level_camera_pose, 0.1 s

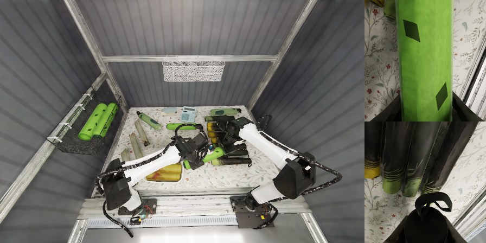R 241 658 313, -1 100 -2, 36 -1 -93, 40. L 77 652 250, 34 93 14, 36 1 -93, 53. Camera 795, -1 77 63, 100 1 0
R560664328499600498536499407040 L519663313534593514536501407053

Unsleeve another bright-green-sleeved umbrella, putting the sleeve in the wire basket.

R571664333499600498535499406000 L512663309535593514536501407012
